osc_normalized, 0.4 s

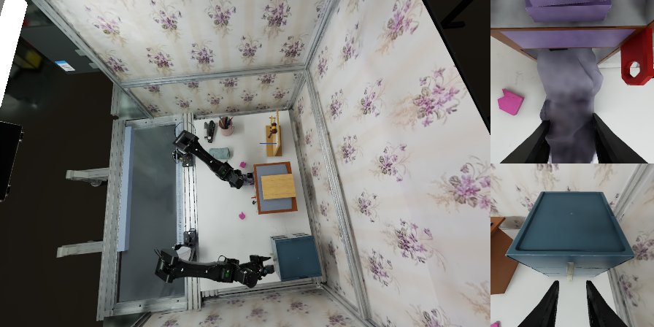R 442 -390 214, 85 2 -53, 2 -100 0, 35. L 347 70 45, 45 -2 -89, -2 -100 1, 51. Camera 352 -168 1279, 3 27 -96, 99 -11 0

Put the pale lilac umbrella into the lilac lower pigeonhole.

[0.000, 0.000, 0.000, 0.000, 0.000, 0.000, 0.20, 0.002, -0.001, 0.001, 0.001, -0.007, 0.000, -0.57]
